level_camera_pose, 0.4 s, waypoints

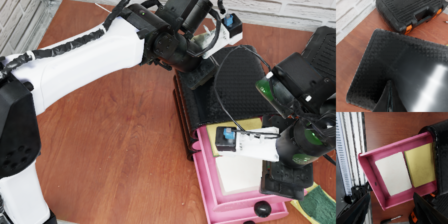R 175 546 237, -17 98 12, 15 -10 98, 80. L 94 566 459, 56 79 27, 44 0 -90, 0. Camera 766, 1 84 54, 100 -1 0
R544637309483598512515490598080 L524641365556579527544500410000

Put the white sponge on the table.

R542643311484599498482499598081 L523644364553581525544499410000
